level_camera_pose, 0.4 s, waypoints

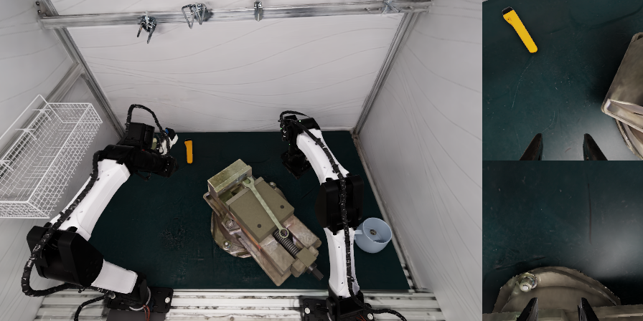R 167 743 533, 7 100 6, 56 1 -83, 35. L -270 652 514, 23 83 51, 91 0 -41, 36. Camera 870, -3 78 63, 100 4 0
R542686383507600506556501417035 L433663378523583551591500459036

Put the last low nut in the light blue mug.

R522698388500600499531499405036
